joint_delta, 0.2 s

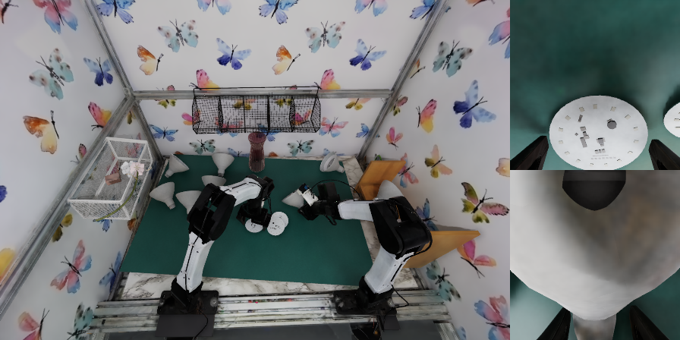R joints 17 104 48 2 -14 -20, 380 -152 28, 48 40 -78, 64 -77 0, 55. L joints -36 124 89 -64 6 -17, 292 80 27, -16 0 -99, -32 -95 5, 92. Camera -149 81 885, 66 0 -75, 0 -100 1

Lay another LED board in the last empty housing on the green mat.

R505500497512501508501 L499501498516495498501
